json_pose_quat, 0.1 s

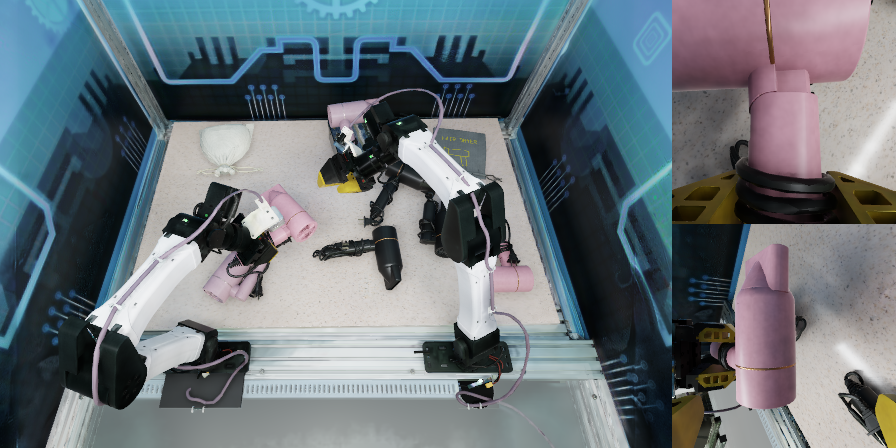R 357 10 200, -19 80 -57, 38 -48 -80, 89. L 232 164 145, 29 -46 -84, -81 -59 4, 42. Camera -172 -1 943, 50 0 -87, 0 -100 0
{"right": {"position": [0.357, 0.010, 0.200], "rotation": [0.465, -0.859, -0.215, -0.008], "gripper": 0.089}, "left": {"position": [0.232, 0.164, 0.145], "rotation": [0.145, 0.856, -0.432, 0.245], "gripper": 0.042}}

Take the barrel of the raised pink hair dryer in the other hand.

{"right": {"position": [0.351, 0.030, 0.210], "rotation": [0.482, -0.849, -0.215, 0.013], "gripper": 0.090}, "left": {"position": [0.247, 0.161, 0.165], "rotation": [0.134, 0.841, -0.427, 0.302], "gripper": 0.000}}
